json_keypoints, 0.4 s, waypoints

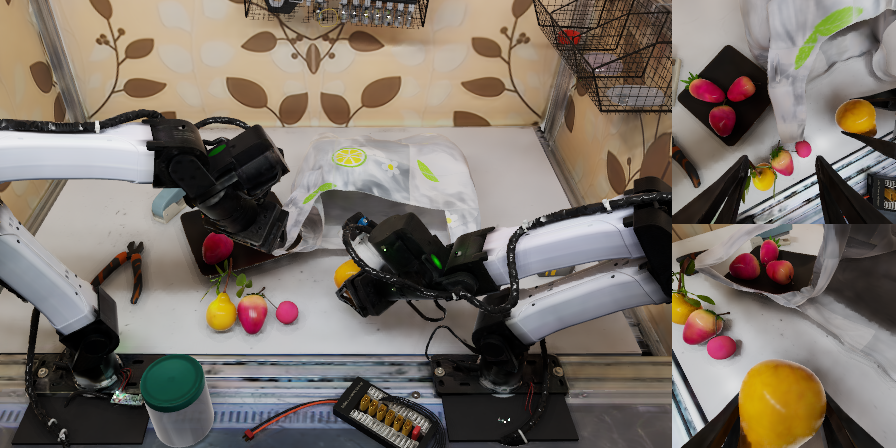R 141 -90 64, 55 56 -62, 71 -70 0, 60. L 154 60 162, 48 -25 -84, -46 -89 0, 65. Camera -521 -55 756, 76 0 -65, 0 -100 0
{"right": {"points": [75.1, -156.4, 138.9, 112.7, -61.4, 64.2, 169.6, -117.8, 64.2]}, "left": {"points": [97.1, 89.4, 263.3, 135.0, 22.0, 162.2, 174.0, 97.4, 162.2]}}

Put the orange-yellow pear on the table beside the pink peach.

{"right": {"points": [89.2, -107.2, 132.0, 92.5, -6.8, 56.5, 160.6, -37.3, 55.9]}, "left": {"points": [136.1, 191.0, 303.4, 148.5, 138.5, 188.1, 185.8, 214.6, 188.6]}}
